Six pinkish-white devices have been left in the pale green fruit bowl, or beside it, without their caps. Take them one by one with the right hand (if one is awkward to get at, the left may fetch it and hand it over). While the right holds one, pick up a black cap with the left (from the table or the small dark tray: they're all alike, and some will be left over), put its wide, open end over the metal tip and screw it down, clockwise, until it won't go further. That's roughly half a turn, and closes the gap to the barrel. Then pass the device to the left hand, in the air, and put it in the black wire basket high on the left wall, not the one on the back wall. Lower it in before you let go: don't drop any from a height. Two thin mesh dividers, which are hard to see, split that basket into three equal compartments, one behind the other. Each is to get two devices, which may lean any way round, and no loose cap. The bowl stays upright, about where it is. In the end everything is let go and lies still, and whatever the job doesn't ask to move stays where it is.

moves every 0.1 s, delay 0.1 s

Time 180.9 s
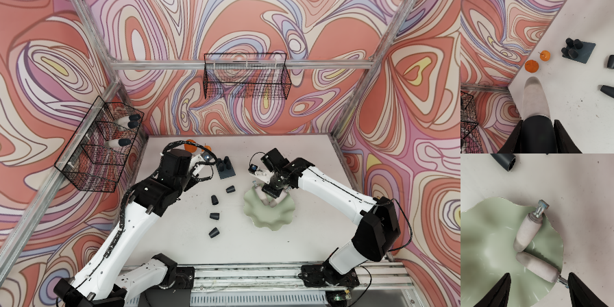C551 R546687357492593536535468588060 L463645358494558581572559463032

R528504498513448453500 L438469500518439466490
R529505497510449451500 L437464498523439467490
R524512496504454455500 L438464497527440468490
R519520494499460458500 L439465496529441470490
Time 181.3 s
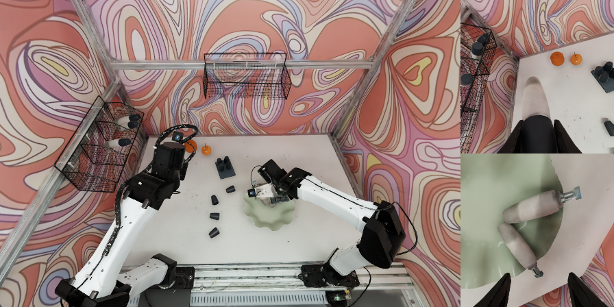C551 R552692354510588545464461585060 L445635359464550579593524528032

R517522499496475469500 L438468497531442473490
R517525504494487477500 L436469498532443476490
R515519506496496484500 L432478504527446483490
R513513504497499489500 L429485509521450489490
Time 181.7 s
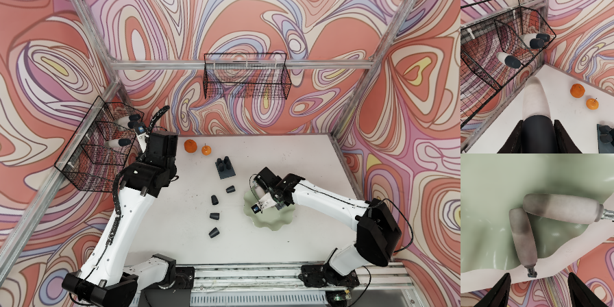C551 R554697354518588544444472578060 L430628361440543568571490569032

R512506502499501492500 L429494514511458496490
R512504502499501493500 L432499517503465500490
R512504501499502493500 L447499511499475503490
R512504501499502493500 L461496504498482504490
